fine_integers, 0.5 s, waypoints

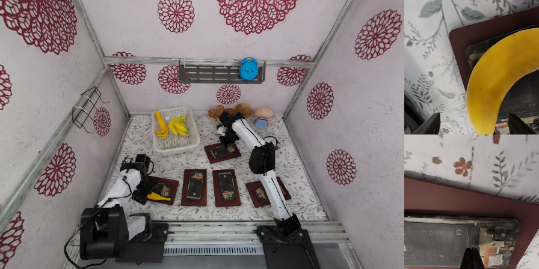R 466 -96 40, 3 1 -100, 49 -87 1, 0. L 150 314 57, -4 -1 -100, 93 -37 -3, 71. Camera -135 67 876, 64 -1 -77, 1 -100 2
46591,-9558,3991,30374,7944,464,0,15050,31354,5691,-25885,-17603,596,7139

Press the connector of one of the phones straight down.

45485,-10238,2229,30338,7815,-336,0,15999,31552,3916,-26161,-17307,209,7006
